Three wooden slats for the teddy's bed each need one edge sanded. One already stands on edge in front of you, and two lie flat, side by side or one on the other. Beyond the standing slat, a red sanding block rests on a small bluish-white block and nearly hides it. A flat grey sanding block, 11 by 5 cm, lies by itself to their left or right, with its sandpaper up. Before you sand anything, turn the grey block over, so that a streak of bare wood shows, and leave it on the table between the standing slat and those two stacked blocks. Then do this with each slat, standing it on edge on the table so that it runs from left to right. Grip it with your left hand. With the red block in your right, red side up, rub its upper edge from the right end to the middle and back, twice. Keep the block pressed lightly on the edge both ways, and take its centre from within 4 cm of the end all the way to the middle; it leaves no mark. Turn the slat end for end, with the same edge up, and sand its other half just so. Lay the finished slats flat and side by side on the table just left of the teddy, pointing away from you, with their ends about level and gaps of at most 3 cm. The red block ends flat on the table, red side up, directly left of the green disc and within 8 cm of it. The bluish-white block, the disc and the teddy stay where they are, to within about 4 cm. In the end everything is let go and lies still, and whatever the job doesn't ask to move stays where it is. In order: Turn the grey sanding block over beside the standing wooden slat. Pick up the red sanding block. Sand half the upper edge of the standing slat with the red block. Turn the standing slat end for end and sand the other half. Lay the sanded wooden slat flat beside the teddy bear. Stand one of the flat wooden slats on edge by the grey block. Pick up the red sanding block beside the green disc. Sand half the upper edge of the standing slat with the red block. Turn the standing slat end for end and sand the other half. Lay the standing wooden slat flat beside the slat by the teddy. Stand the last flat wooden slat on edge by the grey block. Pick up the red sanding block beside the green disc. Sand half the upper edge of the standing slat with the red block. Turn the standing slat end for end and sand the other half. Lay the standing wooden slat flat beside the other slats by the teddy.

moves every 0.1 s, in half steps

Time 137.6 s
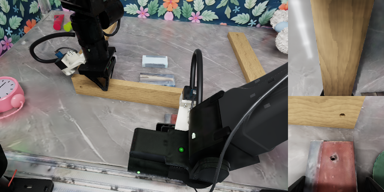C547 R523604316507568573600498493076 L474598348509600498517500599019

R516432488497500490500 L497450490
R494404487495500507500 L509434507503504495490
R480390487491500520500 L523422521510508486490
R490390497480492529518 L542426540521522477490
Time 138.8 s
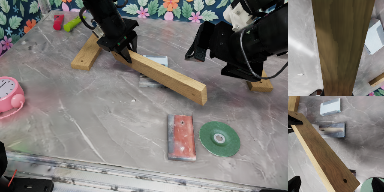C547 R532567336466578553592540501092 L494588368541591509566464566019

R445474550492454546500 L616428548548586443490
R445468554495458547500 L607428545547580447490
R448460558497460549500 L601430540546574451490
R451456566499464549500 L583436531538560458490
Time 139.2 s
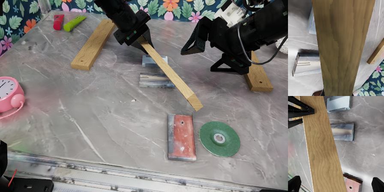C547 R531570344451577541586551505092 L505585375557582506575445536019

R456456571503468548500 L568440523533546465490
R455462567508472541500 L548446513522532471490
R452468559511476537500 L537450507516520473490
R443478538512480531500 L533452503511514476490
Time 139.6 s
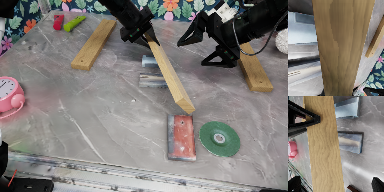C547 R529573355438571534577564507092 L509583378563578504576437518019

R434488521514484526500 L531454504509510479490
R432494506511486521500 L529454504507508479490
R432508490507488517500 L527456504507508479490
R446508490502490516500 L525458505507508481490
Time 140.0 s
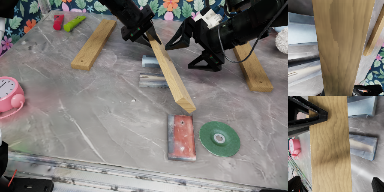C547 R521577355433568531573567511092 L511582378566575504574435516019

R459504494502494514500 L521462503506506483490
R472488504504496514500 L514470502505504489490
R479480505506496511500 L508482499501502494490
R482478505508496511500 L502488498
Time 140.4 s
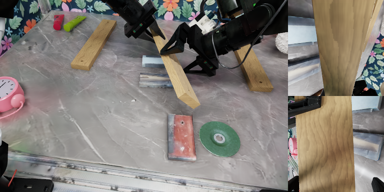C547 R519579355433568530573568510092 L513578379570571504571430513019

R482480503506494511500 L500492498
R482480503506494511500 L498494498
R484480500505494509500 L498494498
R484482500503494510500 L498496498
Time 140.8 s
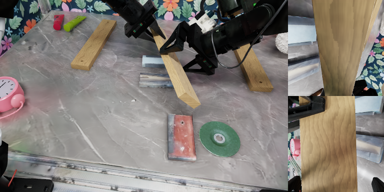C547 R518578355432566531572569512092 L513578378570571504570430513019

R488486498503494508500 L498496498
R492490497501496506500 L498496498
R496494499 L498496498
R498496498 L498496498
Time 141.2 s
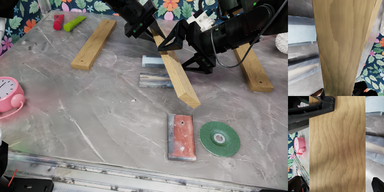C547 R517577355429564530569571513092 L513578378570571504570430513019

L498496498
L498496498
hold
hold
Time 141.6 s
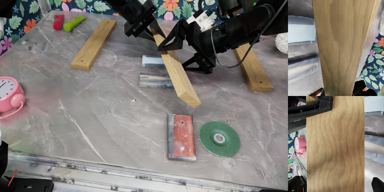C547 R517577355429563530569571513092 L513577378570571504570430512019

hold
hold
L498504500
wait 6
R502500502502500500460
R500500502502500500460
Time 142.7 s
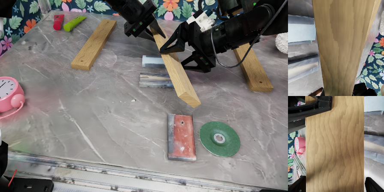C547 R517577355429564530569571513076 L513577378570571504570430513019

R500498502502500500460
R502500502502500500460
R500500502502500500460
R500500502502500500460
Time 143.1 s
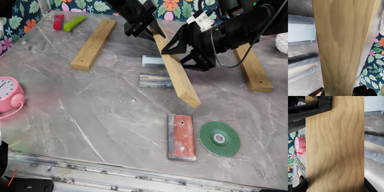C547 R517577355429563530569571513062 L513577378570571504570430513019

L500502502500500500526
L500502502500500500526
L500504502500500500521
R497492505 L498508502
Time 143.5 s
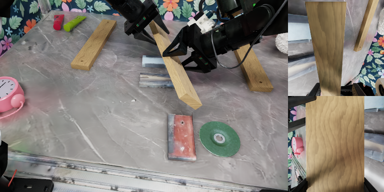C547 R518578354431566530571570511062 L513576378571570504569429512043

R493488505505498505490 L498512502
R493488505505498505490 L498512502
R493488505505498503490 L486506490497500505517
R495490505505498503490 L473502478491500507517
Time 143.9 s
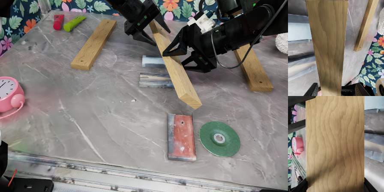C547 R518578355431565530571570512062 L513576378571570503569429513055

R500498502500500500490 L443486470493498511509
R508506497497500496490 L416470464496498517500
R534516509494504485490 L388472492506498527534
R558522522492508475490 L374486522515500536534
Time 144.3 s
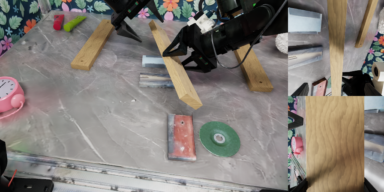C547 R518578355431566530571569513062 L505569375569572505571431513075

R594526551494514458490 L371522561523504549518
R622522579501518447490 L371546587529508559500
R641518593504520441490 L372568605529510564500
R650522592503518435490 L370590611526510569500
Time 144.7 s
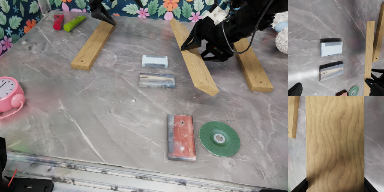C547 R535581369450578537585552505062 L486566392551583523585447499092

R656526585498516432490 L366596612526510571500
R657530581496516430490 L367586614528510571500
R653526581499516434490 L371576615530510568500
R649522582499516436490 L378572619531510564500
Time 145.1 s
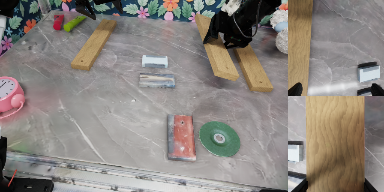C547 R556584385478587543597525499062 L469574410527589536596475489092

R628526575500514445490 L395582600524508555500
R608532565501512453490 L410592579517508548500
R578550537497508466490 L434592548507506535500
R551562519496506474490 L455586527500504526500
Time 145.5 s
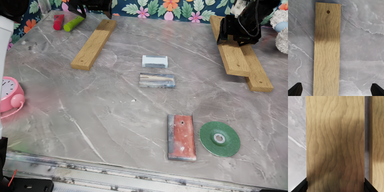C547 R570591395496589545600508494062 L459581421514588545598493483092

R531564506495504482490 L467572511497502519500
R524564497496506486490 L474564504494500513500
R521556491494506489490 L478558501492500511500
R521550489495506491490 L478554499491498509500
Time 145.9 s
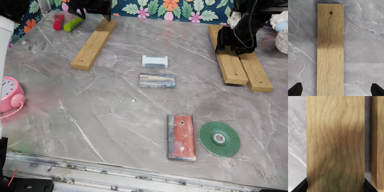C547 R571599395498590544600505495062 L458583422512588546598496481092

R519534493495506491490 L478552499491498509500
R519524493495506491490 L478552499491498509500
R519516493495506491490 L481548497491498509500
R519514491495506493490 L487536496493498507500
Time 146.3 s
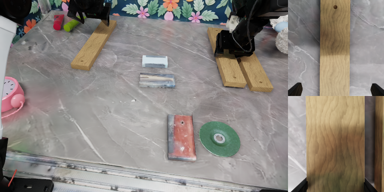C547 R571602396498590544600504495062 L456588422509590544598499482092

R519512491495506493490 L493516497
R519512489495506491490
R521514489493506491490 L502494500
R520514487493506491490 L502494500
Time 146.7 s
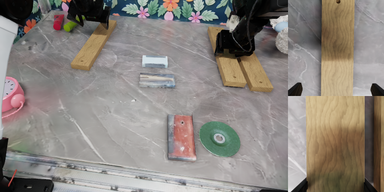C547 R572602396499590544600504495062 L455590422507590543598501482092

R518514487493506493490 L502494500
R514512488493504495490 L502496500
R510510488493504497490 L502496500
R505506489 L502496500
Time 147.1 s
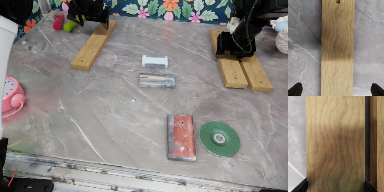C547 R573603395502590543600501494062 L455590422507590543598501482092

R501504494 L502496500
L502496500
L502496500
L502496500
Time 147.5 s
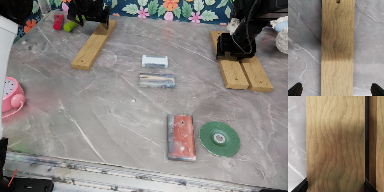C547 R573604394503591541600500493062 L455590422507590543598501482092

L502496500
L502496500
L502496500
L502496500
L502496500
L502496500
L502496500
L502496500
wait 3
R500502502
R499504504
R498508502
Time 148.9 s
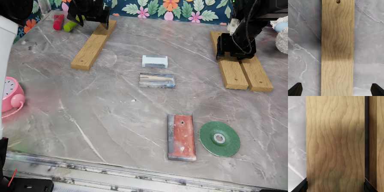C547 R573604394503591541600500493062 L455590422507590543598501482092

R498510502
R500510500502500500514
R500508500500500500511
R500508498500500500510
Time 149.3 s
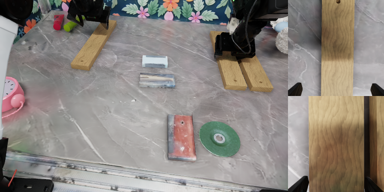C547 R573604396503590544600501493072 L455590422507590543598501482092

R501512490
R502514488
R502514486494500499500
R504510471488500498500 L502502512508500499500
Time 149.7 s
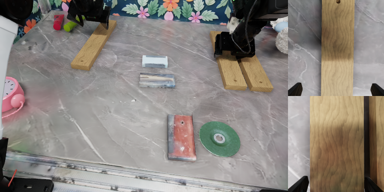C547 R573604396502590544600501493072 L455590422507590543598501482092

R504508459482500499500 L503506524514500498500
R506482455482500499500 L503530520512500498500
R504454459486500498500 L502548512508500499500
R501420465494500499500 L503558504502500500500
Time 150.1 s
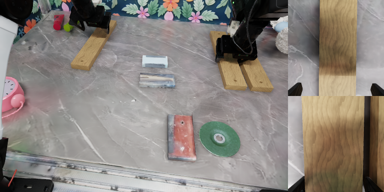C547 R574604391503593536600499493072 L455596423507590544598501482092

R502392471 L500560498500500500500
R499376468506500501500 L500552500500500500500
R498374460508500501500 L499552496498500500500
R496400458506500501500 L500538500
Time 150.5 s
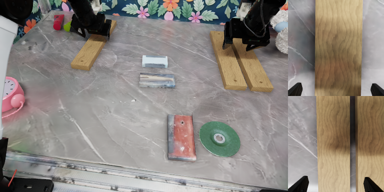C547 R574587388503591541600500492072 L455601422507590543598500482092

R492424461506498501500 L500530502
R492460471 L500526502
R493480477 L500526500
R493492481 L498528498
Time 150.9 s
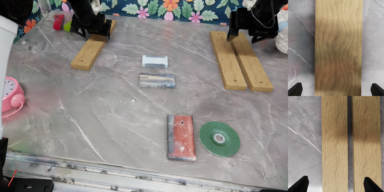C547 R574581386503590543600501492072 L455601422507589544598500482092

R493494483 L498528498
R494494485 L500526498
R494492485 L500522498
R494492487 L500520498
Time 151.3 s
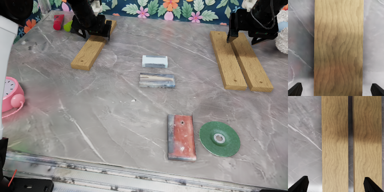C547 R574581385503591542600501492072 L455602422508589545598500482092

R497490492 L499518496
R499492496 L499512496
L500506498
hold
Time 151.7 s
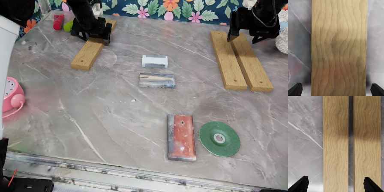C547 R573580383502591542600501493072 L455605422507590543598500482092

hold
hold
L500498500500500500460
L500498500500500500460
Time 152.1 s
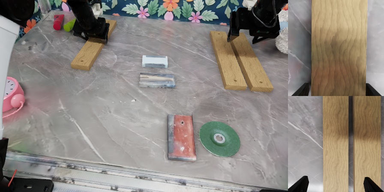C547 R573580383502591542600501493072 L455605422507590543598500482068

L500498500500500500460
L498498500500500500460
L498498500500500500460
L500498500500500500460
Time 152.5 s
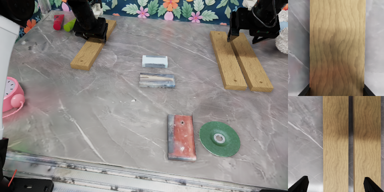C547 R573580383502591542600501493072 L455605422508590543598500482062

R487500496499498504500 L499492492496500501490
R476498489499496510500 L497486482490500501490
R454492474499492520500 L503452490494500499490
R436486461500490526500 L508418497499500496490
R421474453501488532500 L525392494508498485490
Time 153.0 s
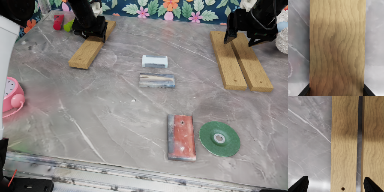C547 R568579379495591541600507496072 L454603420507592539598500482062

R412470448501488536500 L544370496519494475490
R409470446501488538500 L572362465523488462490
R409474442502488540500 L598352434525484452490
R408474447502488540500 L619352414528478441490
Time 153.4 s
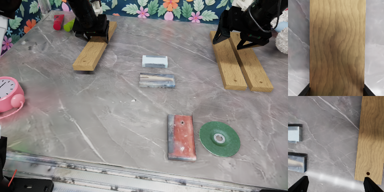C547 R557575370480589541598521501072 L459599410512592536599492489062

R406470449502486542500 L630356417531474435490
R404466453504486542500 L628366421533470431490
R404466453504488542500 L622374424532468429490
R404466451504488542500 L620378422530466427490
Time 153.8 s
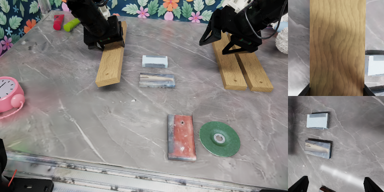C547 R544572361462584539592538508072 L476591389528587541595469501062

R404464453504488544500 L620378422528464425490
R404462453504488544500 L617380425524466428490
R405460455506488544500 L609386428520468430490
R405458457506488542500 L585396456520474441490
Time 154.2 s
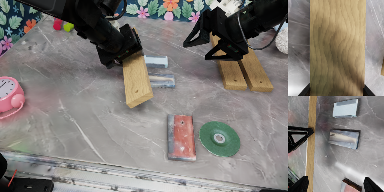C547 R529568350443574536582556514072 L494587366543578546582445515062

R407458459506490542500 L562404479519476451490
R413470470505492538500 L540410510521482463490
R416482478505494534500 L524412527522486471490
R423502495504498526500 L519414532525490476490
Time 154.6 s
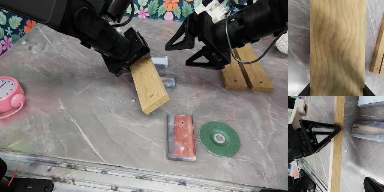C547 R517566343432565533572567518072 L498586362546575548576439522062

R424516505503498518500 L518416530525494478490
R434532516502500512500 L518416528525496478490
R442544516499502506500 L518418526525498480490
R458538516 L518424524524498482490
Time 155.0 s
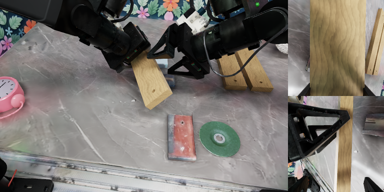C547 R508572341428563530569570517072 L499581363548570552572434521062

R466524515503502504500 L513444520518500487490
R478510515 L510470515511500492490
R486504514 L507488509505500495490
R490502512 L505494505
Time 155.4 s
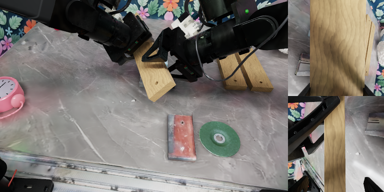C547 R506574342428562531569571517072 L500576365551564557569430517062

R492504511 L503496504
R491506509
R491506509
R493506507
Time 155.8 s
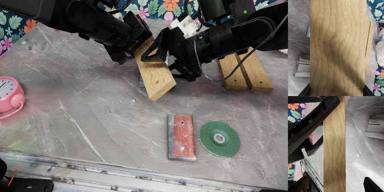C547 R505574343428562531568571517072 L500576365552564557569429517062

R495502505
hold
hold
hold
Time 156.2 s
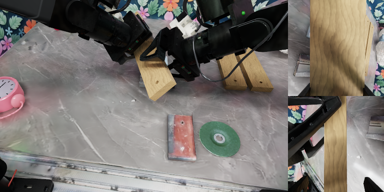C547 R505574343428561532568571518072 L500576365552564557569429517062

hold
hold
R500500500500500498460
R500502500498500498460
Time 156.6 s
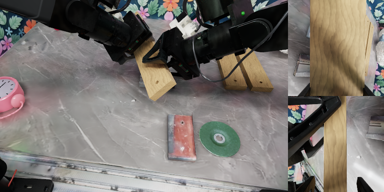C547 R504574343428561532568571518045 L500576365552564557569429517062

R500500500500500500460
R500500500500500500467
R500498500500500500476
R500496500500500500482
